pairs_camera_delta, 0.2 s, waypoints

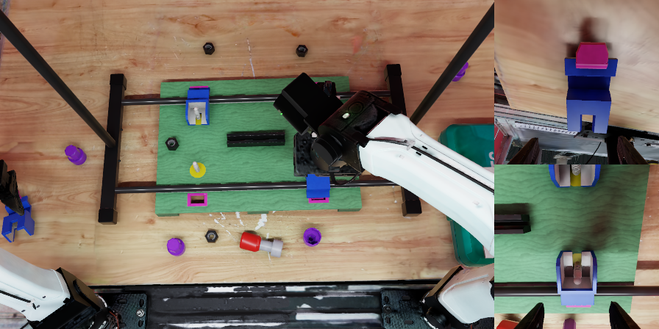R 128 -5 782, 2 16 99, 100 -1 -2, 57. L -439 88 799, 12 70 70, 95 -29 13, 65. Camera 846, -3 -32 -95

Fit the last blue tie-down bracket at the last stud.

R: position x=+0 y=+0 z=+0 rotation rx=-0.4 ry=+0.1 rz=-0.2 grip=+1 | L: position x=+8 y=+5 z=+1 rotation rx=+0.8 ry=+2.8 rz=-0.9 grip=+1
